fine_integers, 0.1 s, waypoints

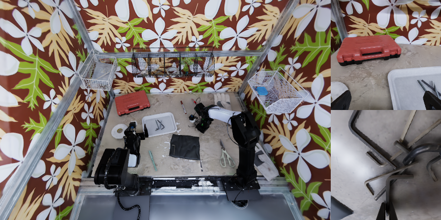R 349 -156 13, -1 -1 -100, 69 -72 0, 3. L 345 290 125, 98 1 -18, 2 -100 3, 94. Camera -118 114 892, 61 -1 -79, -5 -100 -2
34925,-15629,1292,29070,11716,-240,279,34485,28951,12514,24042,515,20078,9360

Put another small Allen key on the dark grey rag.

34655,-15174,5236,29193,11462,911,0,34490,28949,12526,24039,511,20084,9360
